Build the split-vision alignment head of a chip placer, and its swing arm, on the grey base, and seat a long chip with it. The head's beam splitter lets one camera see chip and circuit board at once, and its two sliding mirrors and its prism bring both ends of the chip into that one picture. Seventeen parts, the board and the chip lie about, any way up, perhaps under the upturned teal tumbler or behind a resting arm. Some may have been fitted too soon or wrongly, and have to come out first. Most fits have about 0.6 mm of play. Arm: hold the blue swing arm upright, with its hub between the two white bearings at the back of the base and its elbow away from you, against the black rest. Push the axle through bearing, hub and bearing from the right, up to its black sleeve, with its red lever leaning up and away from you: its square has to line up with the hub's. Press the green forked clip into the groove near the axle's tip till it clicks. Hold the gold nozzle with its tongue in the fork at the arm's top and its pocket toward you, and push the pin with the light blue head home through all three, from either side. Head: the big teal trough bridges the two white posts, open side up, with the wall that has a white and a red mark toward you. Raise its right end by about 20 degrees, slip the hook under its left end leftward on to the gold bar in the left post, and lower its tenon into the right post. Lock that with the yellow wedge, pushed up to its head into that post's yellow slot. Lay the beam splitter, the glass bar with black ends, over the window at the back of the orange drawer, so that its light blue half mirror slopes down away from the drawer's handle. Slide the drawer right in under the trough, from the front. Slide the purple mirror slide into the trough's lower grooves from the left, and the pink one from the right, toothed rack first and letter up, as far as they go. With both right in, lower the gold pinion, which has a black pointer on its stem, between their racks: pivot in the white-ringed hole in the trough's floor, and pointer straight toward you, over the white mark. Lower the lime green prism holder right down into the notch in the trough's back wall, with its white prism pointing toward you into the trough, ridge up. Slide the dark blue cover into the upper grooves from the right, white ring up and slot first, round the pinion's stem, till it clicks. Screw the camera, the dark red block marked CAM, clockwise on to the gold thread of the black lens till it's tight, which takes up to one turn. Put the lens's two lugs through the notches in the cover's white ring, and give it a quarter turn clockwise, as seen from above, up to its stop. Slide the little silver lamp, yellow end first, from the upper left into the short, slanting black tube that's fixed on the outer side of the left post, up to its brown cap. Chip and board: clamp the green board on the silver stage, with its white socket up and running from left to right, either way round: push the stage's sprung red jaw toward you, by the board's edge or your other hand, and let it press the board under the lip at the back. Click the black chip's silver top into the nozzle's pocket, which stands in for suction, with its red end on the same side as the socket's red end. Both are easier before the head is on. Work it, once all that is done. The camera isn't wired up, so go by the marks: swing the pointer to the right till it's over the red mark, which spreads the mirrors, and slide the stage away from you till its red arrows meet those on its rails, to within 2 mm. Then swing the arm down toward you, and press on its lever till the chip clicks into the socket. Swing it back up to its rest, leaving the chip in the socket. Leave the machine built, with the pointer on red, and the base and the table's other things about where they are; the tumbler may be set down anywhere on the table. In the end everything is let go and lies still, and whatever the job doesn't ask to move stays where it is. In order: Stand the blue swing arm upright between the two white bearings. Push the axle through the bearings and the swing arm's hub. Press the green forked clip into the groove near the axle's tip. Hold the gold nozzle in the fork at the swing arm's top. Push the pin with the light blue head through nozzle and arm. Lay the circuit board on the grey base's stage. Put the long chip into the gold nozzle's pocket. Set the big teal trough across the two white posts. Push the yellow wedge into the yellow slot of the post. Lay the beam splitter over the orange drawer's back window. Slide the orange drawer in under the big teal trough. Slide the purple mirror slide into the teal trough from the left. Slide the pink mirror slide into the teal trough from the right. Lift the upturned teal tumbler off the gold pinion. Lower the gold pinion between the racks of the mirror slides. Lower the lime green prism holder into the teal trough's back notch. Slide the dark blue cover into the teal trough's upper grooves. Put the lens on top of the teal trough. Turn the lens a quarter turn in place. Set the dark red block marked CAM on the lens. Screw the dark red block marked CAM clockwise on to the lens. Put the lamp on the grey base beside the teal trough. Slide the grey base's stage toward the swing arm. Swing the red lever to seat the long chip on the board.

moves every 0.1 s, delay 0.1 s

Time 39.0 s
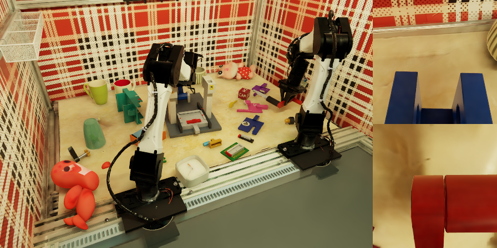C535 R610649499482598494560506420009 L493633531478544587597500524024

R476478524514487495492
R479479523513489495492
R475479528516487496492
R473479531518486495492
R479481530517489496492
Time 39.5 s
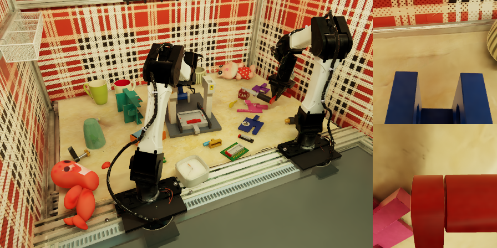C535 R599645503488599500575509435009 L493633531478544587597500524024

R472481533518487496492
R471483536519486496492
R476485533517488496492
R470488535518486497492
R469491537518484496492
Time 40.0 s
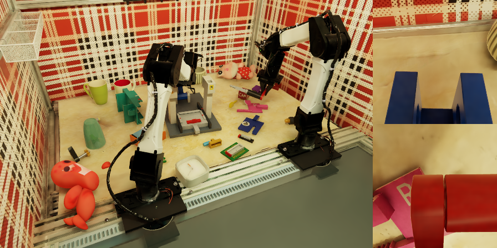C535 R588642509491599511586513451009 L493633531478544587597500524024

R474492535516487496492
R469490537518485497492
R466490540519484497492
R472490536518486497492
R466491538519484498492
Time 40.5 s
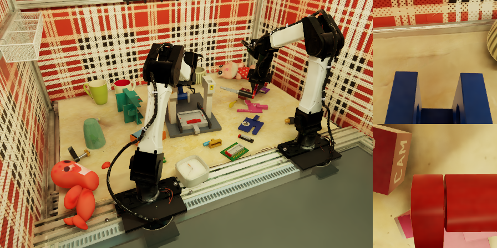C535 R578644516494598520595512471009 L493633531478544587597500524024

R464491540520483497492
R469490538518486498492
R463490539519484498492
R462490541521483498492
R467489538519486499492
